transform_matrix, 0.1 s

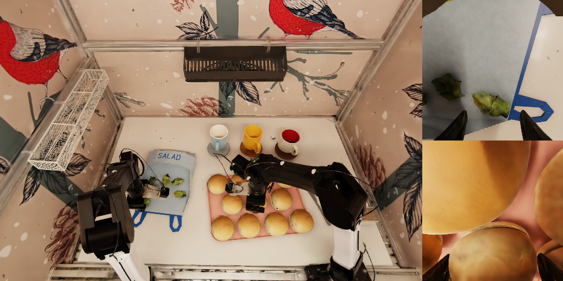R 278 -96 38, -1 -13 -99, 96 -29 3, 92. L 321 349 33, -1 -1 -100, -99 10 1, 62. Camera -74 108 897, 61 -5 -79, -10 -99 -1
right matrix: 0.296 0.955 -0.008 0.278 0.947 -0.295 -0.131 -0.096 -0.127 0.031 -0.991 0.038; gripper: 0.092
left matrix: -0.103 -0.995 -0.010 0.321 -0.995 0.103 -0.009 0.349 0.010 0.009 -1.000 0.033; gripper: 0.062

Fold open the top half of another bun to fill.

right matrix: 0.310 0.951 -0.008 0.277 0.943 -0.308 -0.122 -0.095 -0.118 0.030 -0.993 0.037; gripper: 0.090
left matrix: -0.098 -0.995 -0.001 0.324 -0.995 0.098 -0.008 0.350 0.008 0.000 -1.000 0.025
